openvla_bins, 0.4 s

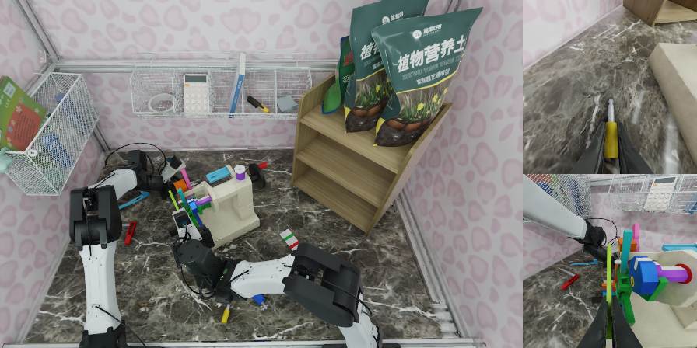R -210 138 814, -48 -54 69, 87 -37 31, 6. L -276 43 1086, 77 11 63, 44 63 -64, 13. Camera 879, -1 -64 -77

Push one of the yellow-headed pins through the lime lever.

129 127 128 128 128 128 0 117 142 84 115 129 127 0
